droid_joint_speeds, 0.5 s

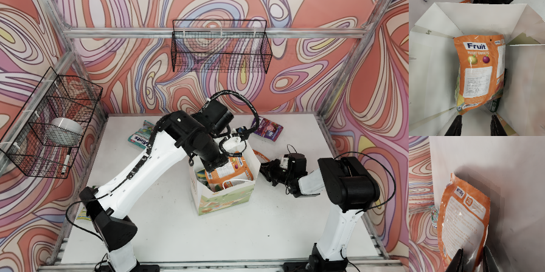R joints 3 113 37 41 -33 69, 407 -191 21, 65 59 -49, -37 -32 -87, 16. L joints -47 101 118 -81 2 21, 264 10 298, 27 -34 -90, -91 -39 -13, 28. Camera -124 60 880, 64 -1 -77, -2 -100 0

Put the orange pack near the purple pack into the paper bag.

[0.00, 0.00, 0.00, 0.00, 0.00, 0.00, 0.83, 0.00, 0.00, 0.00, 0.00, 0.00, 0.01, 0.70]
